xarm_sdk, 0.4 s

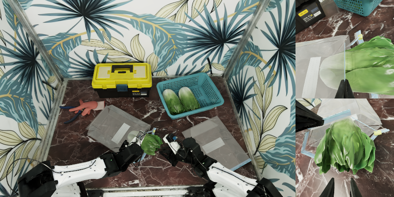R 194 -88 89, 39 77 -51, 76 -58 -29, 24. L 230 40 117, 73 -32 -61, -54 -82 -21, 1. Camera -97 2 996, 56 -2 -83, -3 -100 1
right.set_servo_cartesian([193.7, -88.2, 88.7, -150.1, -53.9, 27.7])
right.set_gripper_position(219)
left.set_servo_cartesian([230.2, 39.9, 117.0, -160.9, -49.8, -48.0])
left.set_gripper_position(11)

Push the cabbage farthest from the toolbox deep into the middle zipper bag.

right.set_servo_cartesian([217.2, -63.4, 94.3, -148.5, -60.4, 24.2])
right.set_gripper_position(215)
left.set_servo_cartesian([230.2, 39.8, 117.1, -160.9, -49.8, -48.0])
left.set_gripper_position(0)
